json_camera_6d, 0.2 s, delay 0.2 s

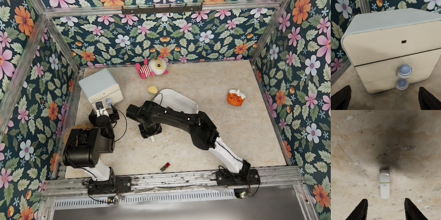R -72 126 1014, 2 50 87, 94 -31 15, 48. L -330 -5 1029, -34 -68 65, 94 -26 22, 92. Camera 994, -1 -49 -87
{"right": {"position": [-0.072, 0.126, 1.014], "rotation": [-0.344, -0.811, 0.474, 0.939, -0.309, 0.153], "gripper": 0.048}, "left": {"position": [-0.330, -0.005, 1.029], "rotation": [-0.013, -0.683, -0.730, 0.940, -0.258, 0.224], "gripper": 0.092}}

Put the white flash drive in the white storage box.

{"right": {"position": [-0.072, 0.131, 1.022], "rotation": [-0.345, -0.811, 0.472, 0.938, -0.310, 0.152], "gripper": 0.048}, "left": {"position": [-0.330, -0.005, 1.028], "rotation": [-0.013, -0.683, -0.731, 0.940, -0.258, 0.224], "gripper": 0.092}}
